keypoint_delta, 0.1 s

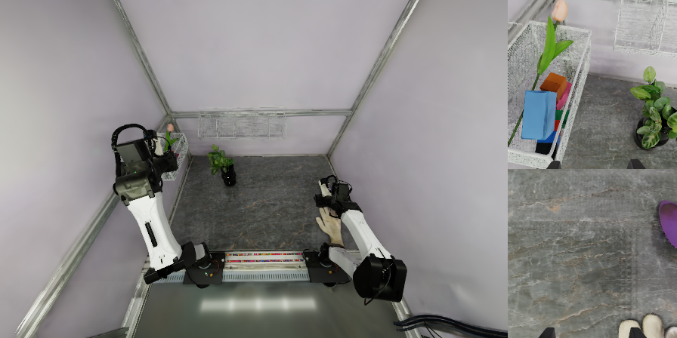R 369 761 408, -6 78 63, 99 0 10, 49. L -342 427 410, -16 49 86, 98 -1 19, 43. Camera 900, 0 78 63, 100 0 0

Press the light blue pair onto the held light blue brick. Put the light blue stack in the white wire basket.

done
